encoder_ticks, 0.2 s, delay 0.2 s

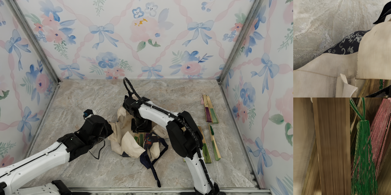R joints 42 125 101 -64 3 42, 321 -30 41, 4 -3 -100, -1 -100 3, 42. L joints -38 67 41 -15 -17 -61, 293 130 146, 73 -23 -64, 25 -79 56, 2. Camera -122 -52 876, 63 0 -77, 0 -100 0
2521,3472,3192,1314,2083,2531,42,1612,2809,2511,1873,1854,1355,2

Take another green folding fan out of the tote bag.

2520,3469,3189,1315,2081,2525,0,1612,2809,2511,1873,1854,1354,0
